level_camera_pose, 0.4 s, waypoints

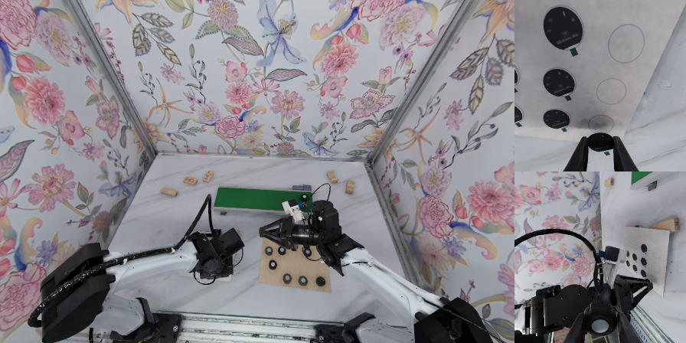R 22 613 285, -94 29 20, 28 96 -4, 28. L -126 773 221, 7 99 10, 99 -8 12, 24. Camera 809, -1 76 65, 100 1 0
R505653321406529520528596496028 L468693305507599510599492512024

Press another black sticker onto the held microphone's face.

R500644322402489519489599497022 L470676307542590512590458504020
